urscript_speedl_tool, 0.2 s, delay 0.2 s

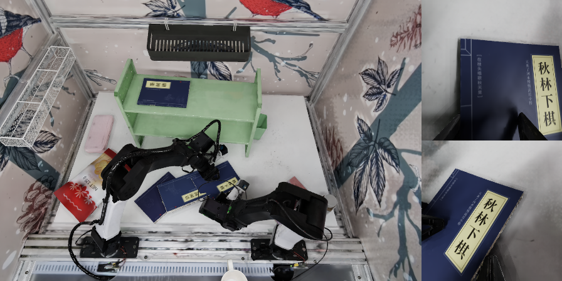R 86 964 364, 8 68 73, 82 37 -43, 0. L 30 957 463, 50 86 4, 47 -23 -85, 60. Camera 978, 1 84 55, 100 -2 0

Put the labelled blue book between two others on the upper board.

speedl(in_tool([-0.001, -0.002, 0.000, 0.00, 0.00, 0.00]), a=5) # right
rq_move(255) # right
speedl(in_tool([0.004, -0.001, 0.002, 0.01, 0.02, 0.00]), a=5) # left
rq_move(89) # left
